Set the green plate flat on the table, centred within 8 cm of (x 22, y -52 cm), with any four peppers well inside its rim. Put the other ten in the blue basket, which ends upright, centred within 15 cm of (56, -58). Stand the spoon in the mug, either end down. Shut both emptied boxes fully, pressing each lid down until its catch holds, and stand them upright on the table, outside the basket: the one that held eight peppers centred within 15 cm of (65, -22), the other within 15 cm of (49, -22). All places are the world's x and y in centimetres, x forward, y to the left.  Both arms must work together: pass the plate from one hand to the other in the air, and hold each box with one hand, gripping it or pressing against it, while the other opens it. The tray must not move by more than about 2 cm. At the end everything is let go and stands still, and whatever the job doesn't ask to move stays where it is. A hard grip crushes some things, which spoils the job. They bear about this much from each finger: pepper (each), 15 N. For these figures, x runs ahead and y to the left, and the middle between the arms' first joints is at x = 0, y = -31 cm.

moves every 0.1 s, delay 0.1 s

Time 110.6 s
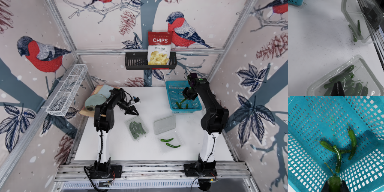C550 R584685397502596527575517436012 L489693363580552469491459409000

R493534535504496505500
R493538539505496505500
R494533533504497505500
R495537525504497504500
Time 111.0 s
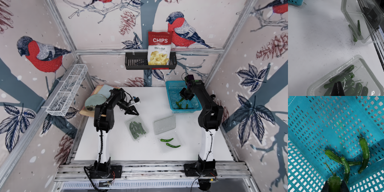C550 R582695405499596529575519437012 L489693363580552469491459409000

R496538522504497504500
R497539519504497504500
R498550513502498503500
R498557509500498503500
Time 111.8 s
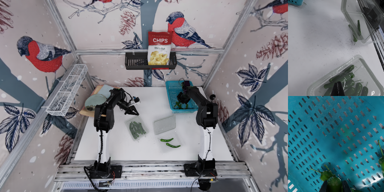C550 R581713410497595531576522439019 L489693363580552469491459409000

R499516503500498502500
R497494496500494502500
R496472491500491501500
R493461481500484500500
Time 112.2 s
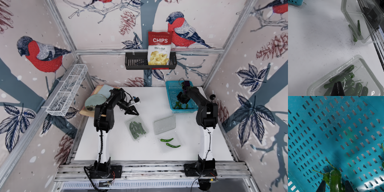C550 R581713410496595532577523440022 L489693363580552469491459409000

R491450474502478500500
R488446470505474500500
R487454465504472499500
R486465463502471498500
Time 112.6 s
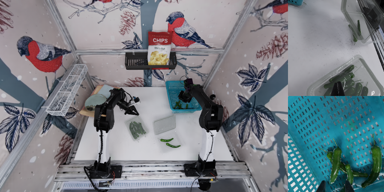C550 R580700404492594533587523455022 L489693363580552469491459409000

R485471463500470498500
R484475463500469498500
R484476462501469499500
R483481461501469499500
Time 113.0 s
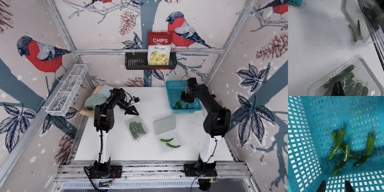C550 R578689392487594532597520483022 L489693363580552469491459409000

R482485461501469499500
R481489462501469499500
R480493462501468499500
R479495462502468499500
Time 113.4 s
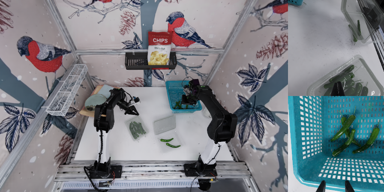C550 R575686382482594528598516509022 L489693363580552469491459409000

R479496462502468500500
R479495462502468500500
R480495463502468500500
R480496462502468500500
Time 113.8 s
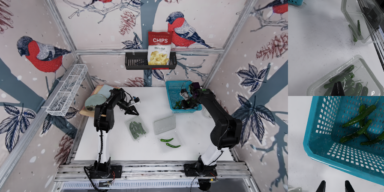C550 R572685372478595524593513533022 L489693363580552469491459409000

R480497461502469500500
R480497461502469500500
R481497461501469501500
R481497461501469501500
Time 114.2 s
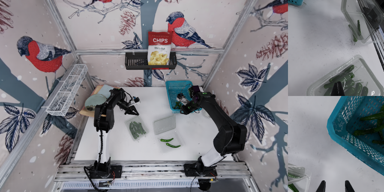C550 R569684361475595519579509561022 L489693363580552469491459409000

R482498460500469500500
R481499458500469500500
R482500458500469500500
R483503457500469501500
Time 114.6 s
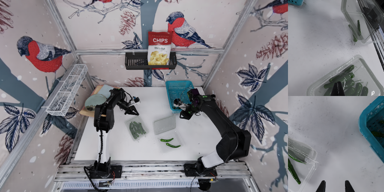C550 R565683351474595514559505580022 L489693363580552469491459409000

R483504458500470501500
R483507458499470501500
R483509459499470500500
R484512459499470500500
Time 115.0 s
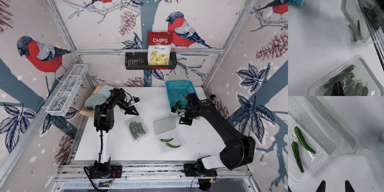C550 R562685342473596509538502592022 L489693363580552469491459409000

R485514458499470500500
R487513461499472500500
R489511466500476500500
R491510472500479500500
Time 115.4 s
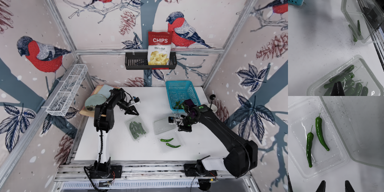C550 R559689331474597502511501599022 L489693363580552469491459409000

R493507480499486501500
R494506483499488501500
R494506485499489501500
R494506483499489501500
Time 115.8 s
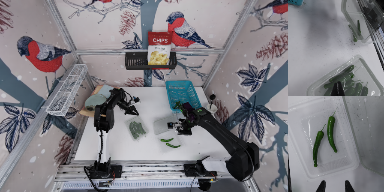C550 R557690326475597499497500600022 L489693363580552469491459409000

R494506484499490501500
R495505485499491501500
R495505486499491501500
R495505486499491501500
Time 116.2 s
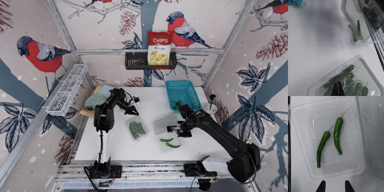C550 R556692323476597498488500599022 L489693363580552469491459409000

R496505488499493501500
R497504490499495501500
R497503492499497501500
R497502493498497501500
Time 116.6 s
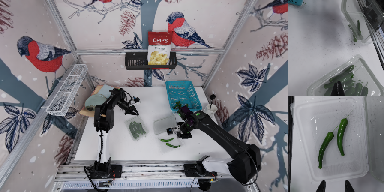C550 R556693321477597497484499599022 L489693363580552469491459409000

R497502493498498501500
R497502493498498501500
R498502493498498501500
R498501495
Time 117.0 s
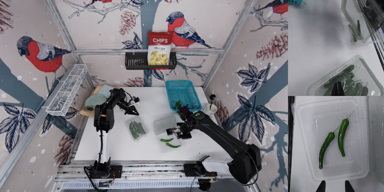C550 R556693320477597497483499599022 L489693363580552469491459409000

R498499497
R498499498
R498499498
hold
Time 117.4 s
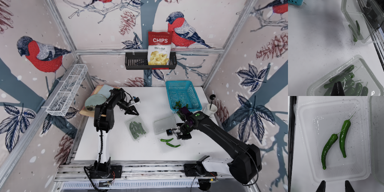C550 R555693320476597496482500598022 L489693363580552469491459409000

hold
hold
hold
hold
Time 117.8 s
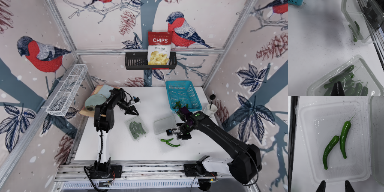C550 R555693320476597496482500598022 L489693363580552469491459409000

R497510497500508499509
R492520495500515498509
R489528495500522497505
R487530501502527497500
R486530506504530497500
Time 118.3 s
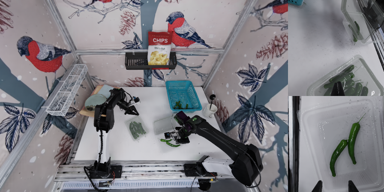C550 R553699314478597494491504599031 L489693363580552469491459409000

R486529509505529498500
R489521512505525499500
R492519514506519500500
R494518514505514500500
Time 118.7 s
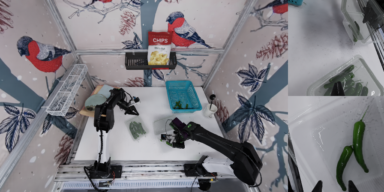C550 R550708312480598498512504599031 L489693363580552469491459409000

R496519512504510499500
R496517511504507499500
R496514511504506499500
R497513510504505499500
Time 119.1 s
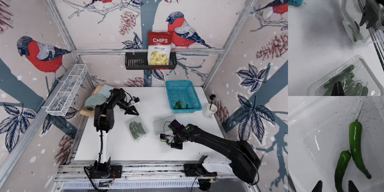C550 R549713313481598501520503598031 L489693363580552469491459409000

R498512509503504499500
R499512509503504499500
R499512508503504499500
R499510507503503499500
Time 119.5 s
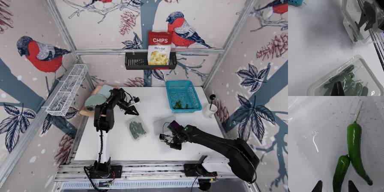C550 R548715314481598502522503598031 L489693363580552469491459409000

R499507507503503499500
R499505507503503499500
R500504507502503499500
R501504507502503499500
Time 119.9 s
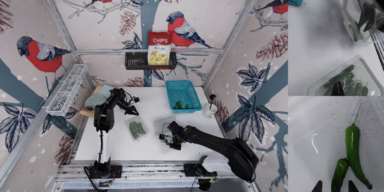C550 R548716314480598502523502597031 L489693363580552469491459409000

R501504506502502499500
R501504506502502499500
R501502505
R501501503
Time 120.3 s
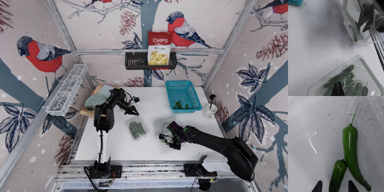C550 R548717315481598504524501597031 L489693363580552469491459409000

hold
hold
R500505500
R500510500
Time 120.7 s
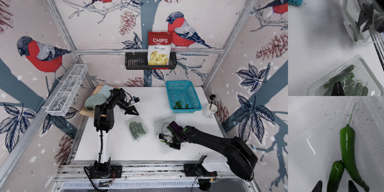C550 R548718315481598505524500597031 L489693363580552469491459409000

R500514499
R500514500
R499509501501500501495
R498505502501500501495
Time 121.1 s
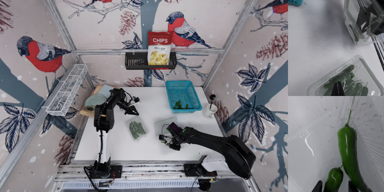C550 R548721315481598505524500597029 L489693363580552469491459409000

R499505500500500500495
R501505500500500499495
R501505499499500499495
R502505500499500499495
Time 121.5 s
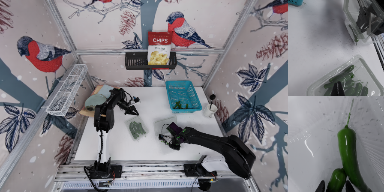C550 R548721315480598505524500597023 L489693363580552469491459409000

R502505499499500499495
R502505499499500499495
R503505498499500498495
R503505498499500498495
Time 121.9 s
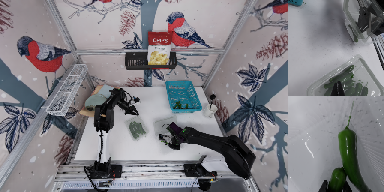C550 R547721316480598505524500597016 L489693363580552469491459409000

R504505498499500498495
R504505498
R504505497
R504505497
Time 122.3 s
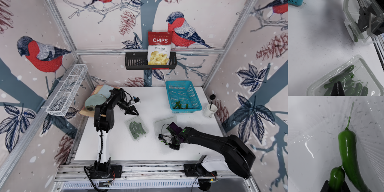C550 R547721316479598505524500597013 L489693363580552469491459409000

R504505497
R504504497
R504504497
R504504497
R504504497
R504505497
R504505497
R504504497
R504504497
R504505497
R504491497
R504478497
R503462497
R500447500
R499437501
R502436497
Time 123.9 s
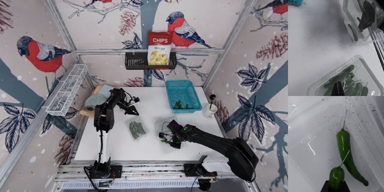C550 R547712316481598506525499597013 L489693363580552469491459409000

R505455493
R507474491497499498500
R507489490497499498500
R504490494
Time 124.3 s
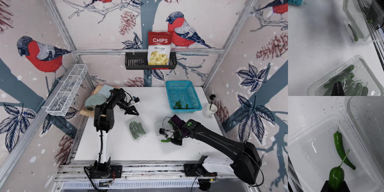C550 R547701317481598506525499597013 L489693363580552469491459409000

R501489497
R500489499
R498489500
R498491501
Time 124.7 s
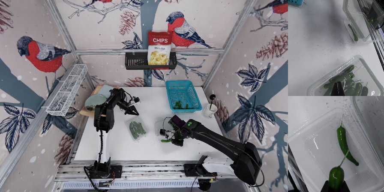C550 R548700315482598505525500597013 L489693363580552469491459409000

R498495500
hold
hold
hold
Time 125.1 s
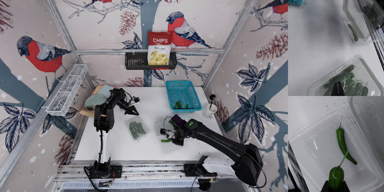C550 R548698316481598505525500597013 L489693363580552469491459409000

hold
R503481512501501501500
R508462524
R512447534502502502500
R516448533500501500500
R520455528497500498500
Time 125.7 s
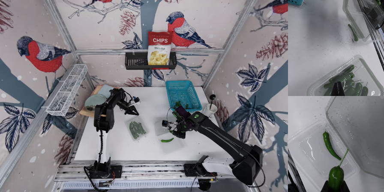C550 R549684326477597512528495596012 L489693363580552469491459409000

R521458526496499497500
R521471527496499497500
R520483527496499497500
R519493527496499498500
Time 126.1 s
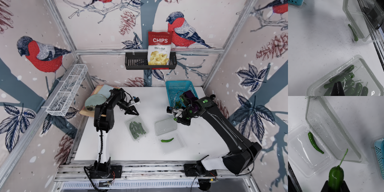C550 R555668338477596516531492595012 L489693363580552469491459409000

R518500531497500498500
R517503535499500499500
R517505538499500499500
R511506527
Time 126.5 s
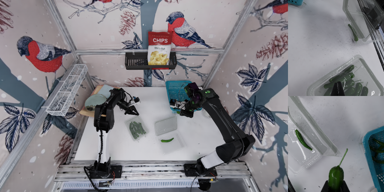C550 R561665349479596516533491594012 L489693363580552469491459409000

R511506529500500500500
R511506531500500501500
R515506540501502501500
R511508531
